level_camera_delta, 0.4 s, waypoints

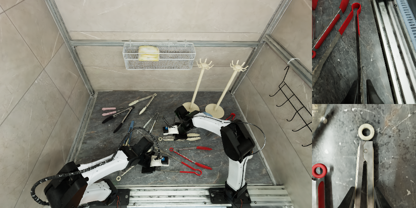R 132 854 437, -34 94 -1, -9 -3 100, 30. L 26 814 238, 64 76 -8, -12 0 -99, 14. Camera 886, 1 77 64, 100 -1 0

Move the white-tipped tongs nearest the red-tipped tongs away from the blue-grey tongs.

R504508494496500499470 L500499499500500500501
